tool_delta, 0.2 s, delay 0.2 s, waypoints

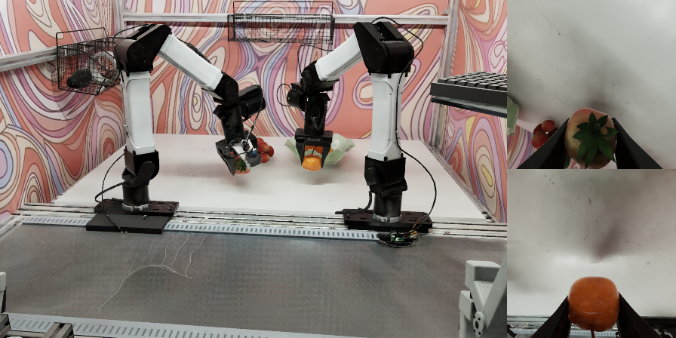R 163 433 1293, -3 100 4, 98 3 -17, 50. L -35 449 1303, 16 96 24, -86 26 -45, 53. Camera 503, 0 33 94, 100 0 0

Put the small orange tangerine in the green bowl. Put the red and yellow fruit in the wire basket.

R549495463500502492459 L473533485504500477460
